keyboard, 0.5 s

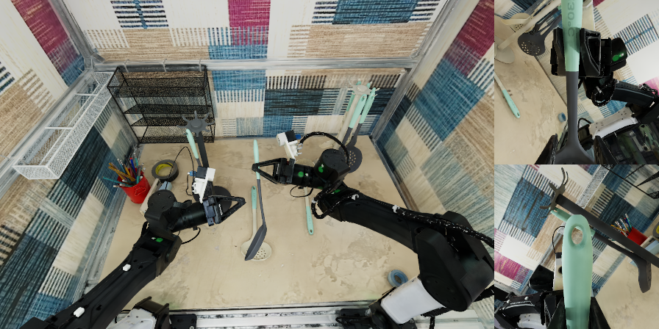R 24 485 379, -98 -10 15, 0 85 52, 18. L -27 521 295, 95 -1 30, 16 -83 -53, 32. Camera 795, -1 78 63, 100 1 0

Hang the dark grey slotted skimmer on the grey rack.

R> a20 r24 w11 i18 e14 l19 x18 L> a88 f10 w29 q28 j12 z8
